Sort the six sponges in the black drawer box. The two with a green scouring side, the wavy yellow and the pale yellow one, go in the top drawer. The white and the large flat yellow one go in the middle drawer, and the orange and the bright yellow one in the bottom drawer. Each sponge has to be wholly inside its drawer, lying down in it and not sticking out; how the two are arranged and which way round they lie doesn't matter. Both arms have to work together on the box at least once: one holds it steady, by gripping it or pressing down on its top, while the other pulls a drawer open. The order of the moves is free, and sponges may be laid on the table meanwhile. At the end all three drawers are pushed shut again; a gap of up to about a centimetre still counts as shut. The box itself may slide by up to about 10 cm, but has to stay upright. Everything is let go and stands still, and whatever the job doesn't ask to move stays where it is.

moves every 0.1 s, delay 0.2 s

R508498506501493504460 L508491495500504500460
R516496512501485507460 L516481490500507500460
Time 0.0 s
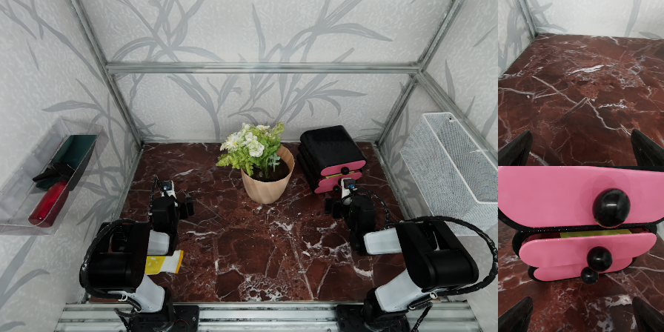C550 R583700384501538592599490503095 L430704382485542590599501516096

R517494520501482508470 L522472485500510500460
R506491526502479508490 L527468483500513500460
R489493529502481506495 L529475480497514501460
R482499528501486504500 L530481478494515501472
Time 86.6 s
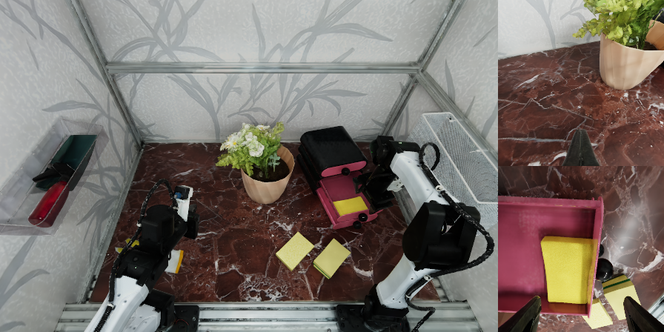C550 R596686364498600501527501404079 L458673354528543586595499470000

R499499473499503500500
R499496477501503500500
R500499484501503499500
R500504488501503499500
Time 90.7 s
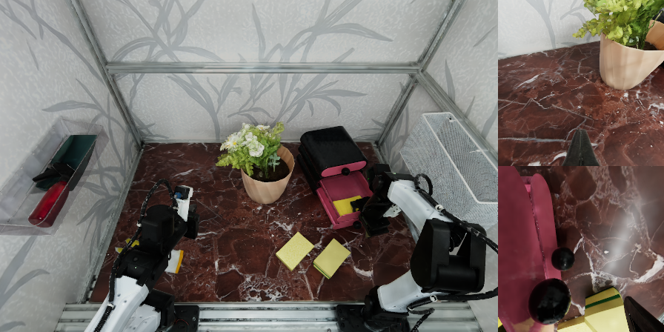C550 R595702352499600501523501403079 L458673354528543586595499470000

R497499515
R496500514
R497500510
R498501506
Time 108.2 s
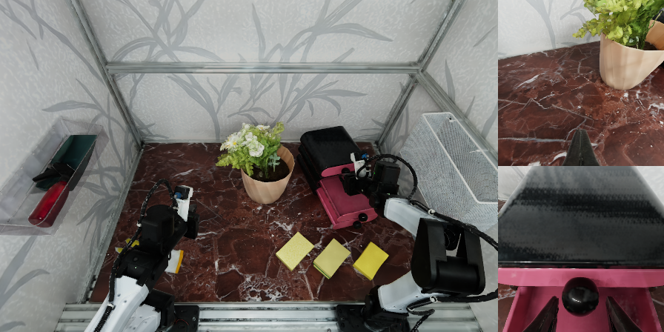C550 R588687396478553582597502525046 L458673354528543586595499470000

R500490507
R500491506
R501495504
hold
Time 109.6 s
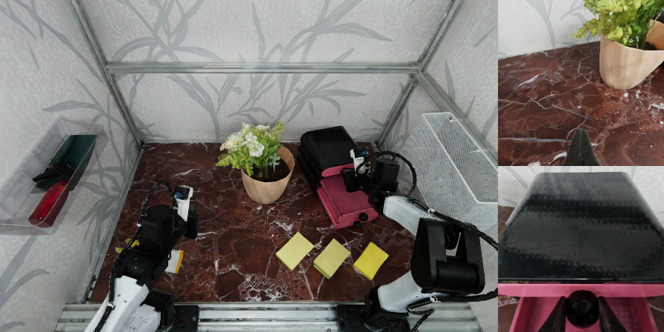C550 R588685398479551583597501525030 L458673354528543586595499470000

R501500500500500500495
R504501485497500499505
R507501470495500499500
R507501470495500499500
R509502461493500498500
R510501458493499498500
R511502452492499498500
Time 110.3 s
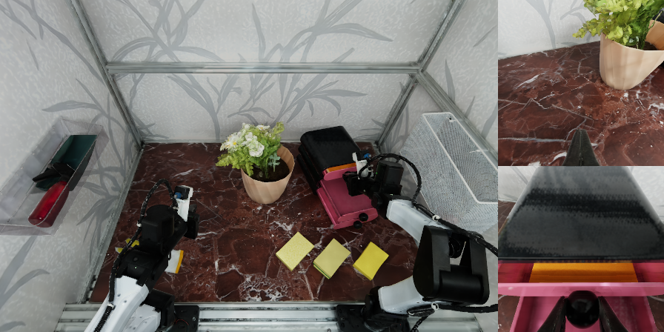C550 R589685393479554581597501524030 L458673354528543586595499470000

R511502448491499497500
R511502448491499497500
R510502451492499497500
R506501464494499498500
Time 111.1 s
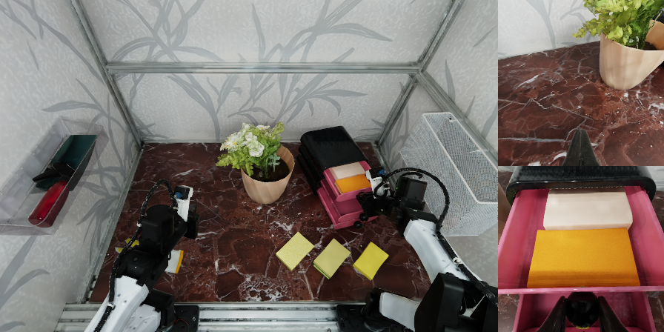C550 R595685370481566573597502523030 L458673354528543586595499470000

R502501478498498498500
R501501482
R500501484499498499500
R500501485
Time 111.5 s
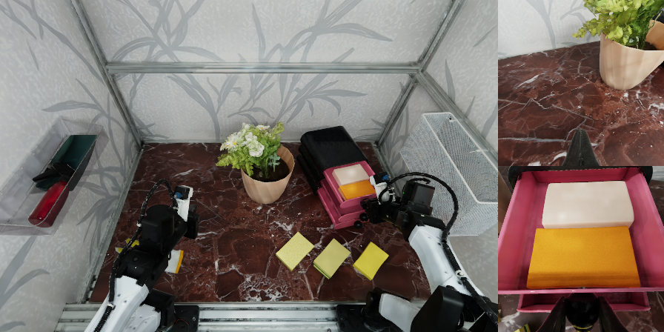C550 R597685364482569570597502523030 L458673354528543586595499470000

R500501485499498499500
R500501485
R499501487
R498501490
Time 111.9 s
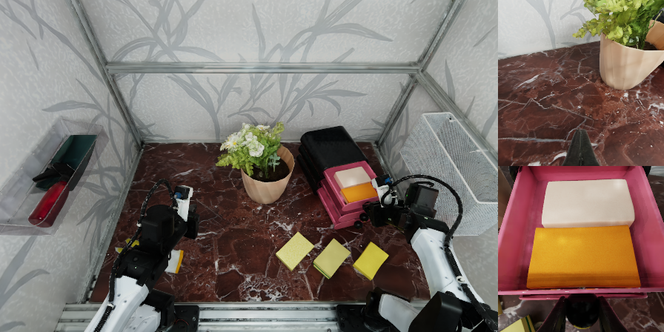C550 R598685361482570569597502523030 L458673354528543586595499470000

R498500493
R497500494
R497500494
R497500495
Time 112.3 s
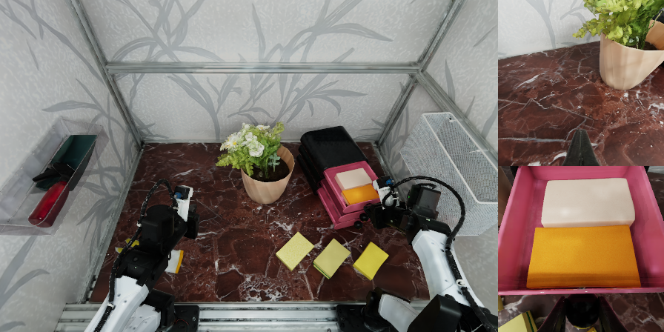C550 R598685360482571568597502523030 L458673354528543586595499470000

R497501498
R498500499
R498500500
R498500500
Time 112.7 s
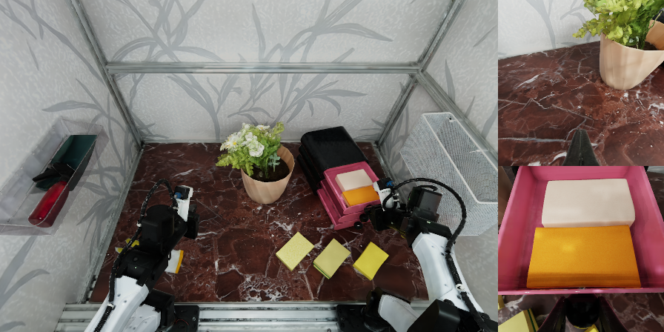C550 R598685359482570569597502523030 L458673354528543586595499470000

R498500500
R498500500
hold
hold
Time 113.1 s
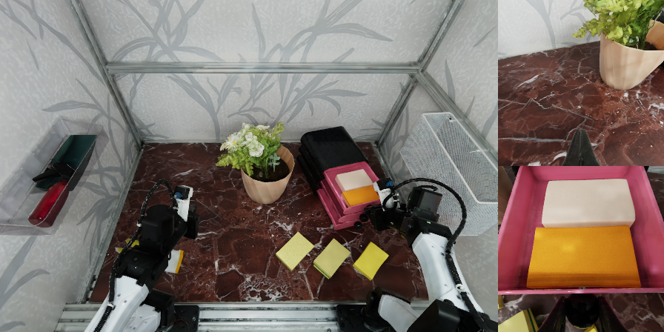C550 R598685359482570569597502523030 L458673354528543586595499470000

R500489493496506502540
R503478487492514504540
R504472489489521507529
R506472494486527509507
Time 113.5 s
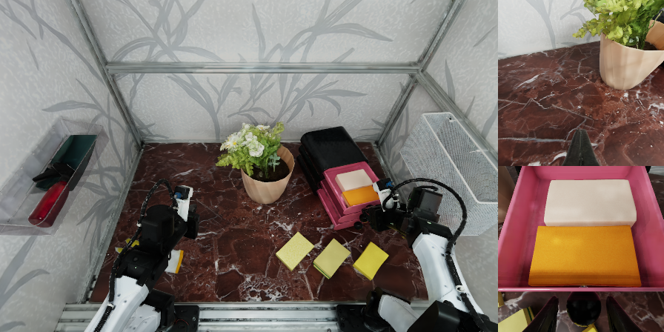C550 R597684358482571568597501524057 L458673354528543586595499470000

R506483497483531511500
R507490498480533512500
R508494501480535511500
R510494504481536510500
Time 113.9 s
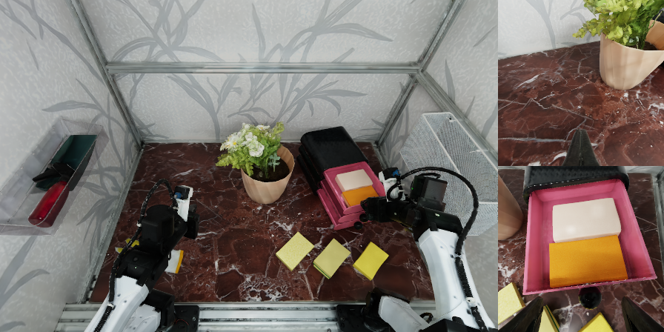C550 R596672358488574566599507511075 L458673354528543586595499470000

R510498505482536510500
R511501506482537509500
R510504508482537509500
R509505509483536508500
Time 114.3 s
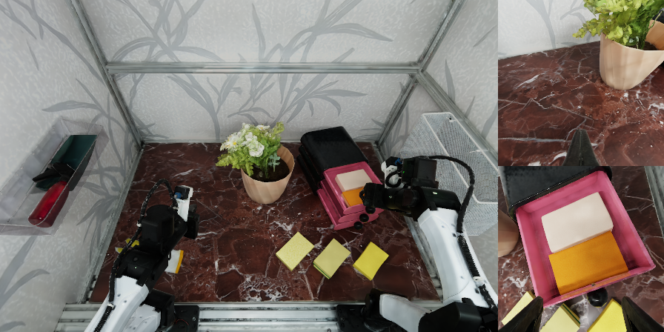C550 R595669361494582556598516486075 L458673354528543586595499470000

R509507511484536507500
R508508511484536506500
R507508512484535506500
R507508513484535506500
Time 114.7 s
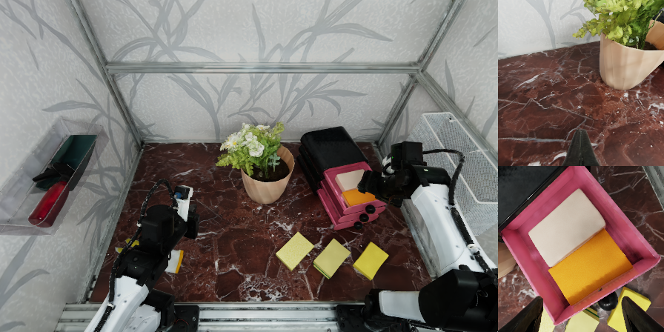C550 R595670366498590544589521460075 L458673354528543586595499470000

R507509512484535505500
R506509511484535505500
R505510510483534505500
R505510509483534504500
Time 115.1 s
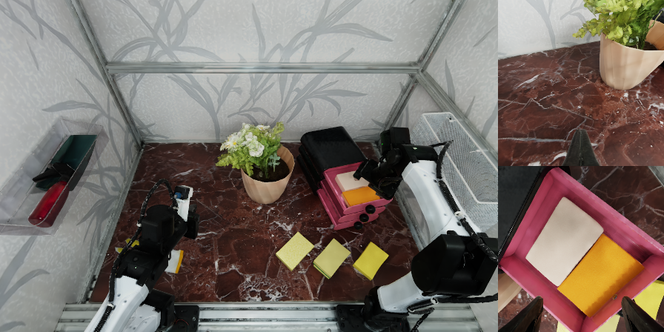C550 R594671373500595533575522437075 L458673354528543586595499470000

R506509503486527502500
R505509500486525501500
R505508499487524501500
R504508502487523501500
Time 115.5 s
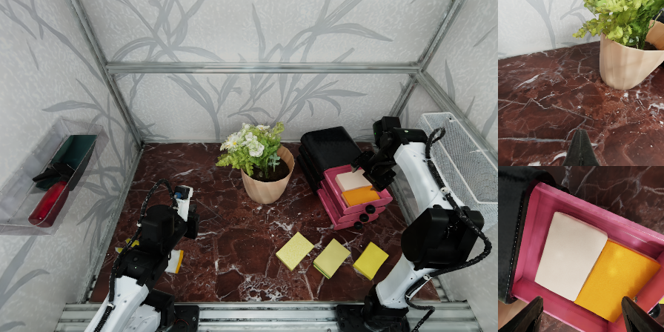C550 R594673379499597523558519421075 L458673354528543586595499470000

R504510500489519500500
R504510497488518500500
R504509498488518500500
R504508501488518500500
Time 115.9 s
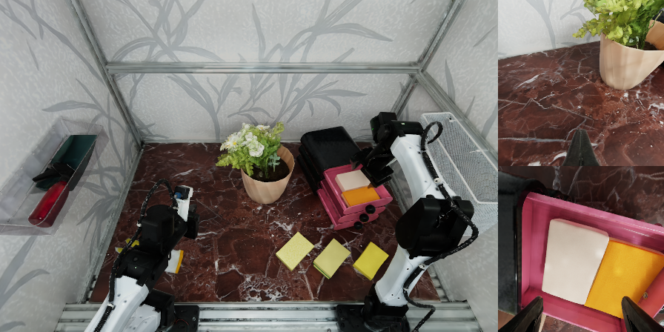C550 R594673381498599517546516413075 L458673354528543586595499470000

R504510501488519500500
R504511497488517500500
R505510494489514499500
R506508492491511498500
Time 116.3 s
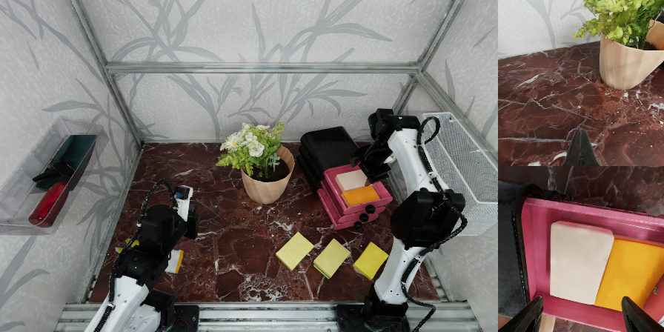C550 R593674384495599513537513408075 L458673354528543586595499470000

R506507492492510497500
R507507493493509496500
R507507494493508496500
R507507495494507496500
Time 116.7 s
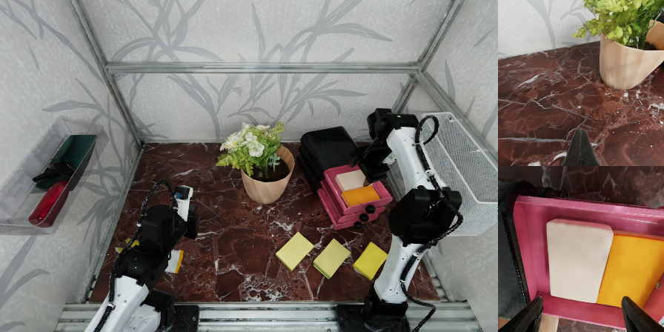C550 R593674384494599510533511406075 L458673354528543586595499470000

R506506496496505496500
R505503497497504497500
R503500498
hold
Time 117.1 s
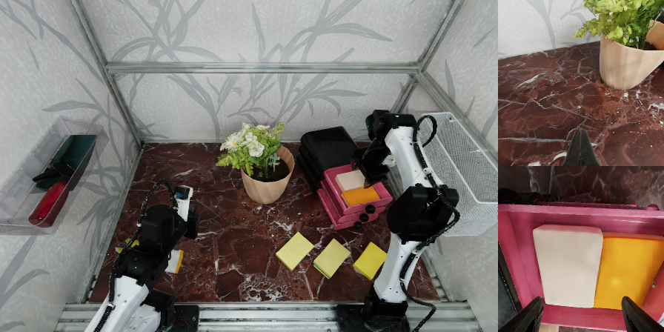C550 R594676383497600505528506404075 L458673354528543586595499470000

hold
hold
hold
hold
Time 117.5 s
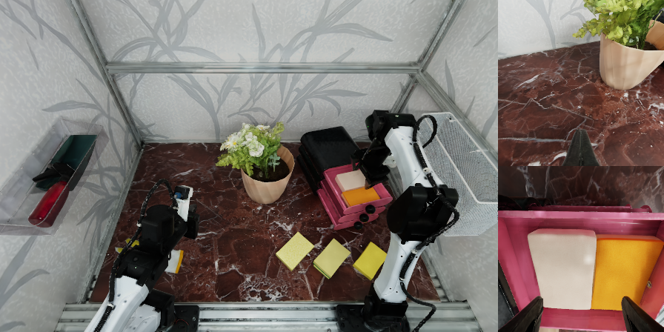C550 R595676382498600504526504403075 L458673354528543586595499470000

R499504506
R499509511501500501500
R499512515
R499513517
R499508515
R499508510503501501500
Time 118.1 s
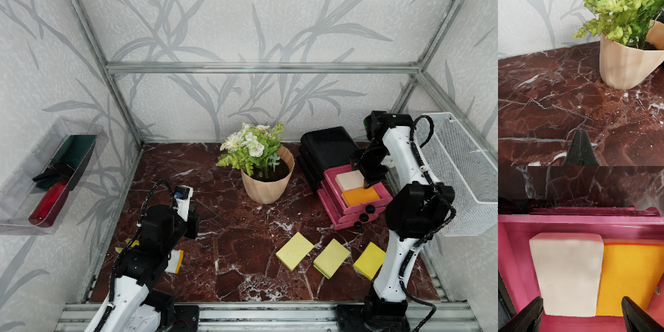C550 R595679384498600502526503403075 L458673354528543586595499470000

R498508506503501501500
R498510504
R498508502
R498505502
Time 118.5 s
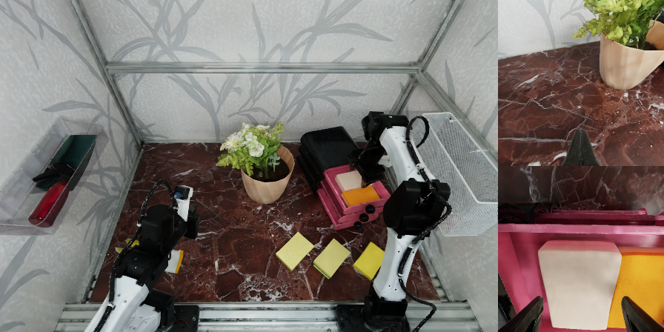C550 R595682387498600503525503403075 L458673354528543586595499470000

R498505501
R498507500
R498507500
R498501501503500501500
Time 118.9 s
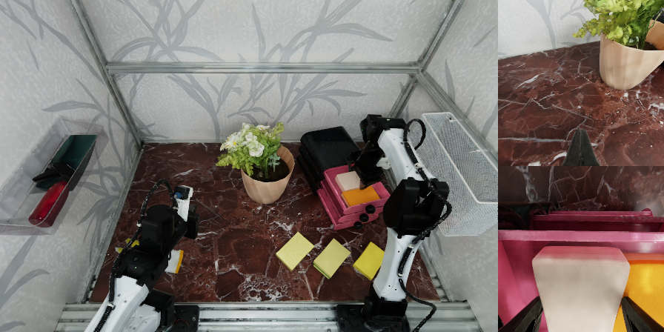C550 R595685387498600502525503403075 L458673354528543586595499470000

R498498501504500501500
R498497501504500501500
R498497501504500501500
R498497502504500501500
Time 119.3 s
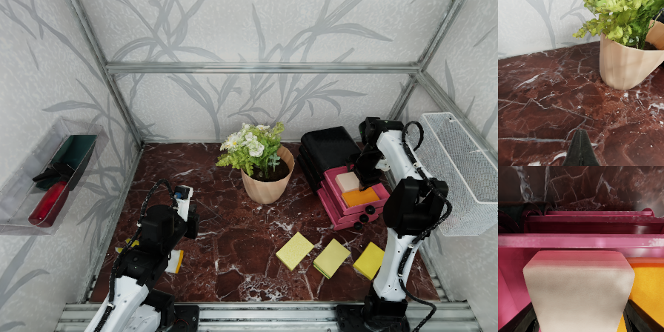C550 R595687387498600502525502403075 L458673354528543586595499470000

R498497502503500501500
R498497502503500501500
R498497501
R498498500
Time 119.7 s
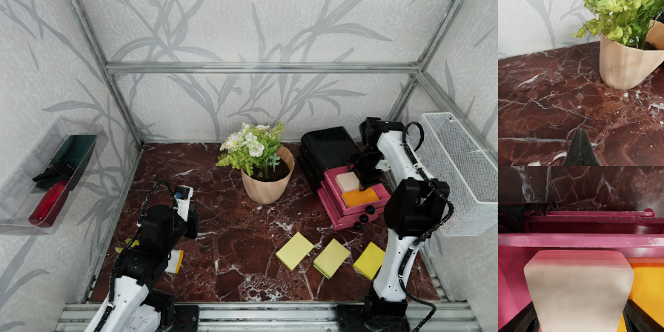C550 R595687387498600503525504403075 L458673354528543586595499470000

hold
hold
hold
hold
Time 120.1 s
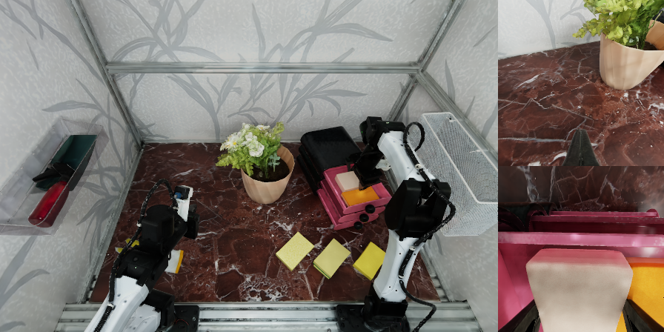C550 R595686388498600505525506403075 L458673354528543586595499470000

R499500499499500501476
R499500499499500500476
R500500499499500500487
R501500499500500500495
R501500499500500500495
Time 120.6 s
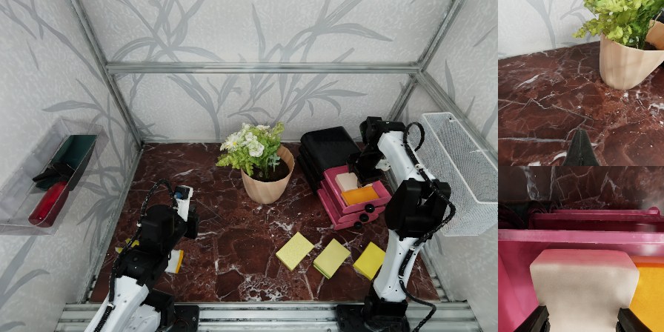C550 R595686388497600505525506403057 L458673354528543586595499470000

R501500499499500500495
R501488497500500499505
R502475495
R504461488503500499500
R507452480506500499500
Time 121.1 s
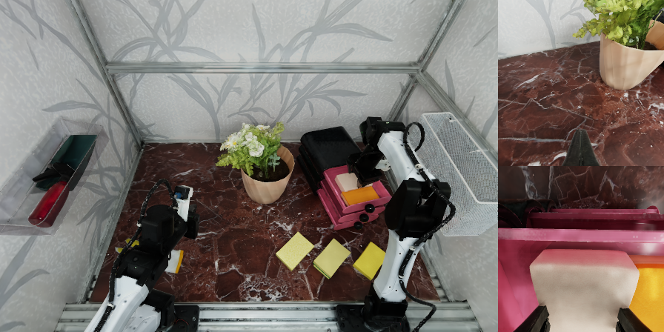C550 R595685387497600505525505403057 L458673354528543586595499470000

R502453468506499499500
R497451462507497499500
R485468462503495499500
R474486466499493499500
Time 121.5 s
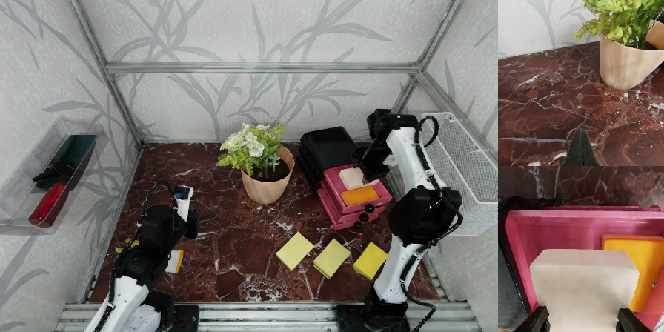C550 R594672382497599511525511404057 L458673354528543586595499470000

R466501470496491499500
R474505480496494499500
R477503481498495499500
R475500480499496499500
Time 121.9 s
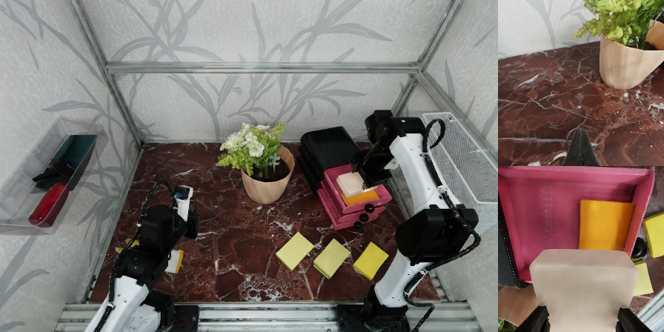C550 R586667372496599511533512406057 L458673354528543586595499470000

R470500475499494499500
R476498482500495499500
R479505483500496499500
R479513482500496499500
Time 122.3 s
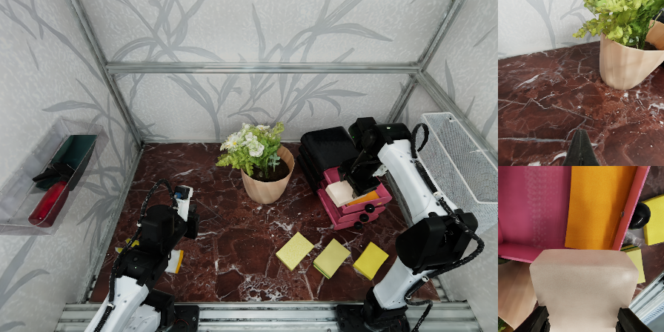C550 R576668365495600508540509409057 L458673354528543586595499470000

R474520479500495499500
R480512488502496499500
R482514494504496500500
R482520495504496500500
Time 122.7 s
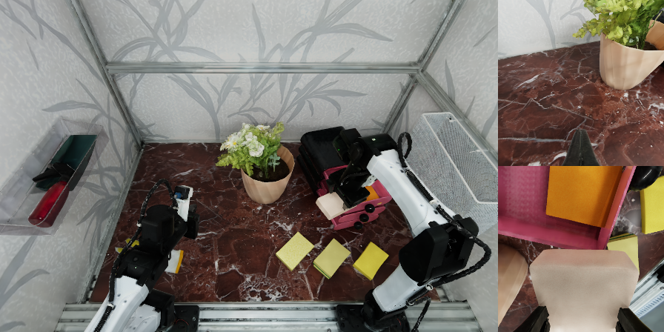C550 R568672357495600503546505412057 L458673354528543586595499470000

R479528489503495499500
R483519494503496499500
R483518497504496500500
R482520497505496500500
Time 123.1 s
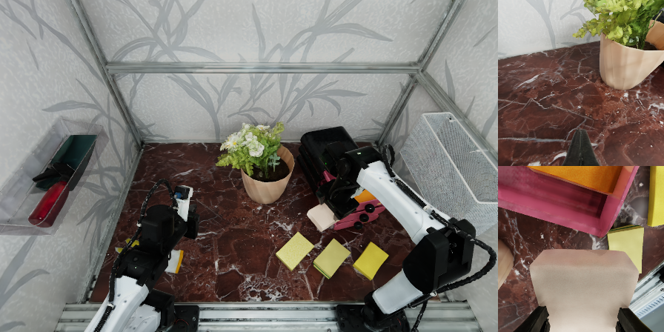C550 R561680351496600501552503415057 L458673354528543586595499470000

R478528490504494500500
R482519494504496500500
R482519497504496501500
R480520497505496501500
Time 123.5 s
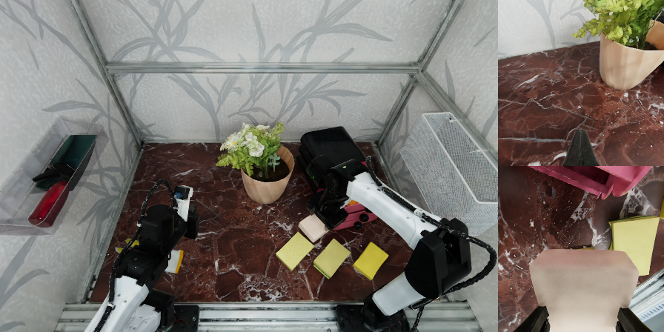C550 R555688347496600501558503418057 L458673354528543586595499470000

R477528491503495500500
R482520494503496500500
R483521497504496500500
R482526497503496500500
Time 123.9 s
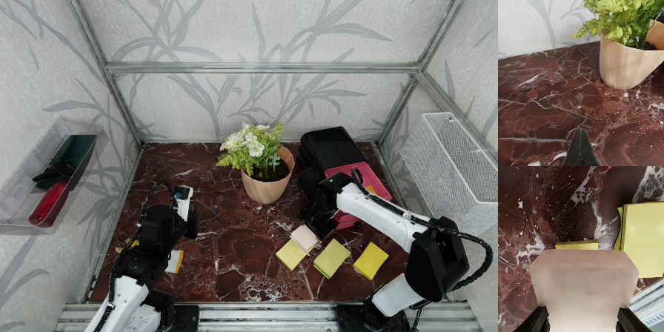C550 R548695342496600501563503422057 L458673354528543586595499470000

R481532493502495499500
R483527495502496499500
R489526500
R494524504
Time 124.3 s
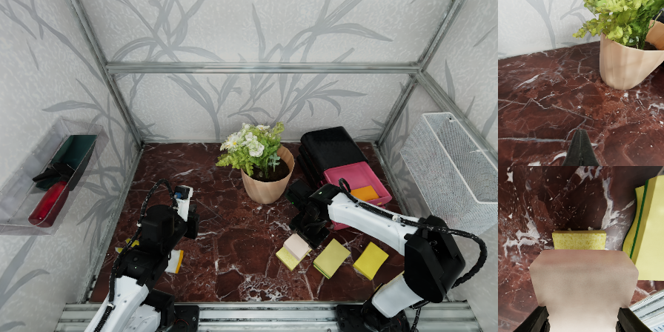C550 R543702339495600501568504426057 L458673354528543586595499470000

R496524503
R497522503
R497519503
R498516504
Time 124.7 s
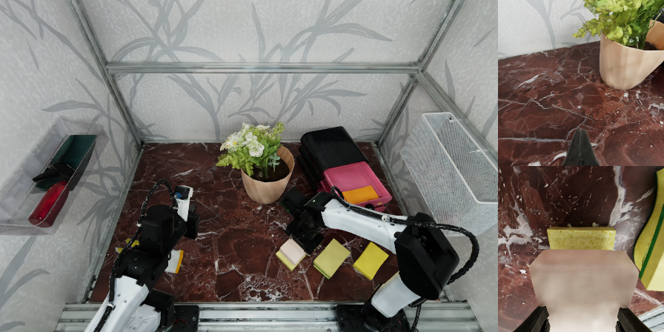C550 R541708338494600502568505427057 L458673354528543586595499470000

R500516504
R501516503
R501516502
R502514502
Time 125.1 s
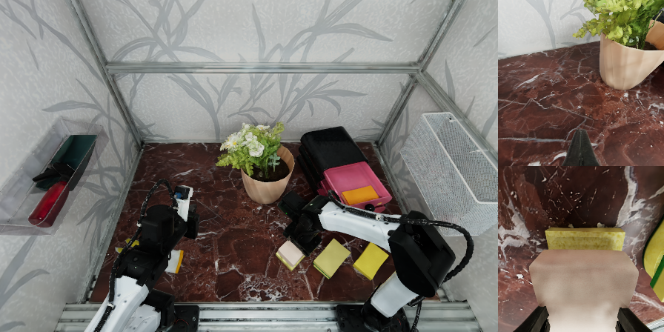C550 R540711338494600503568506427057 L458673354528543586595499470000

R502511502
R502509502
R502507502
R503507502
